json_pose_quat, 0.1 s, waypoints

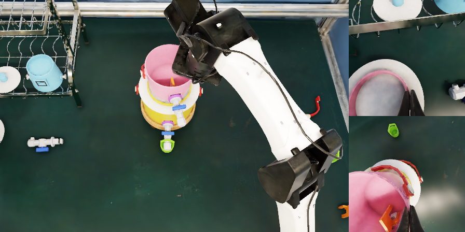R 410 -88 231, 35 0 -94, -32 -94 -12, 3. L 335 426 56, 69 -12 -72, -17 -99 0, 3. Camera -4 4 866, 43 -6 -90, -3 -100 5
{"right": {"position": [0.410, -0.088, 0.231], "rotation": [0.031, -0.969, 0.172, -0.175], "gripper": 0.003}, "left": {"position": [0.335, 0.426, 0.056], "rotation": [0.032, 0.924, -0.076, 0.374], "gripper": 0.003}}

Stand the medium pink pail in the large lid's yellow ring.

{"right": {"position": [0.413, -0.088, 0.224], "rotation": [0.030, -0.970, 0.171, -0.173], "gripper": 0.000}, "left": {"rotation": [0.030, 0.924, -0.080, 0.373], "gripper": 0.000}}
